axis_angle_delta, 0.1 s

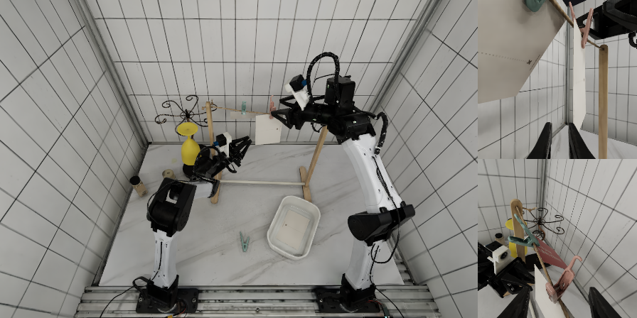R 469 -65 459, 55 80 -25, 83 -53 16, 56. L 477 32 298, 46 -79 41, -86 -51 0, 15. Camera -117 67 896, 64 0 -76, 0 -100 0

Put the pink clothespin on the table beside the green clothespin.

right position: 0.0 0.0 0.0; gripper: 5.6
left position: -0.4 -0.2 -0.2; gripper: 2.8
